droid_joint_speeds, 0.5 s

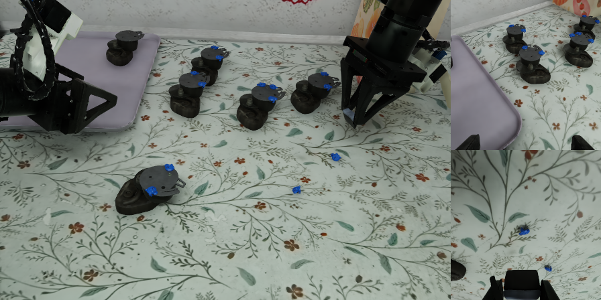R joints 15 111 84 -67 -15 87, 327 -165 93, -8 23 -97, -94 -33 0, 29. L joints 3 80 21 27 36 21, 333 219 112, 71 -58 -41, -64 -77 -2, 72. Camera -141 37 413, 76 -2 -65, -1 -100 3

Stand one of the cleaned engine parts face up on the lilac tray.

[0.00, 0.00, 0.00, 0.00, 0.00, 0.00, 1.00, 0.19, -0.59, -0.24, -0.76, 0.48, 0.75, 0.21]
